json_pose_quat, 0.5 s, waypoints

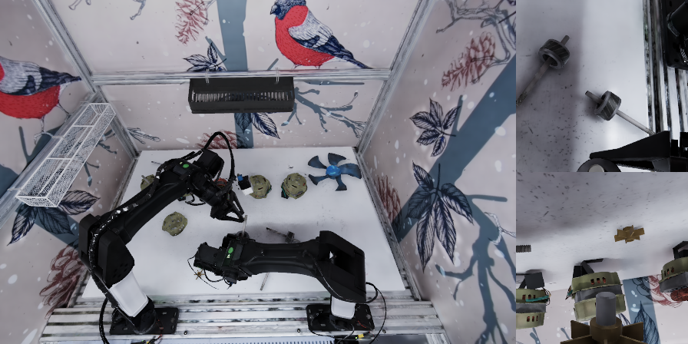R 216 0 131, 76 -8 -64, 20 97 12, 44. L 250 1 223, -23 -69 -69, -94 -4 35, 32. Camera -121 -56 880, 64 0 -77, -2 -100 -1
{"right": {"position": [0.216, 0.000, 0.131], "rotation": [0.422, 0.119, 0.899, 0.012], "gripper": 0.044}, "left": {"position": [0.250, 0.001, 0.223], "rotation": [0.367, 0.708, -0.587, 0.144], "gripper": 0.032}}

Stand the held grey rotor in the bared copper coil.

{"right": {"position": [0.216, -0.001, 0.132], "rotation": [0.423, 0.120, 0.898, 0.014], "gripper": 0.000}, "left": {"position": [0.248, -0.012, 0.210], "rotation": [0.368, 0.708, -0.584, 0.149]}}
